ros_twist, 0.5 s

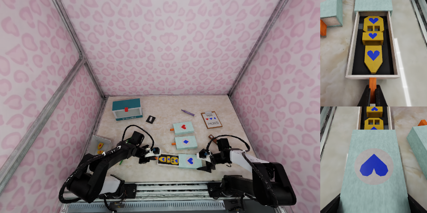R 149 -172 26, 5 78 -62, 100 -7 0, 80. L 170 104 42, -5 -70 -71, -100 7 0, 9. Camera -112 66 893, 64 0 -77, -1 -100 0

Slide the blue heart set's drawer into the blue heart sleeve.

right_twist: {linear: {x: 0.001, y: -0.001, z: -0.001}, angular: {x: -0.01, y: 0.00, z: 0.00}}
right_gripper: {position: 0.039}
left_twist: {linear: {x: -0.003, y: -0.007, z: -0.023}, angular: {x: -0.13, y: 0.01, z: 0.00}}
left_gripper: {position: 0.000}
